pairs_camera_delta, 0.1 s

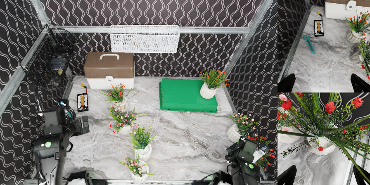R 505 317 768, 63 24 74, 40 71 -58, 99. L -285 132 708, -13 -9 99, 98 -13 11, 100. Camera 894, 1 -63 -77

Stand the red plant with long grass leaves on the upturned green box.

R: position x=+30 y=-6 z=+32 rotation rx=+2.8 ry=+0.6 rz=-3.2 grip=+1 | L: position x=+0 y=+0 z=+0 rotation rx=+0.0 ry=+0.0 rz=+0.0 grip=+1
